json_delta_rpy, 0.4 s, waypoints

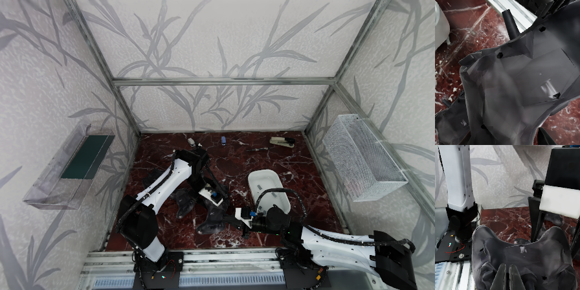R 112 26 211, 18 98 -12, 98 -18 1, 2. L 197 89 176, -35 -41 -84, -74 67 -2, 54. Camera -82 64 912, 62 -2 -79, -2 -100 0

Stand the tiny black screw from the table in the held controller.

{"right": {"position": {"x": 2.2, "y": 6.2, "z": 2.2}, "rotation": {"roll": 0.0, "pitch": 1.0, "yaw": -0.5}, "grip": 0.00}, "left": {"position": {"x": 1.2, "y": 0.5, "z": -0.4}, "rotation": {"roll": 0.2, "pitch": -0.3, "yaw": 0.0}, "grip": 0.13}}
